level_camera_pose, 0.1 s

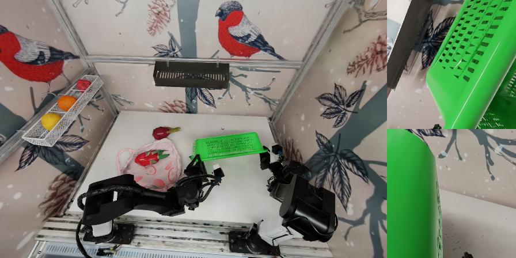R 343 651 410, -27 8 96, 96 -11 27, 20. L 25 603 332, 17 -2 98, 46 89 -6, 20. Camera 814, 0 77 64, 100 0 0
R586663352473508596596489527020 L506651333517498598546589494020

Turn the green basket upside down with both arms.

R587662353475507597597494525017 L508650332520496598544589494000
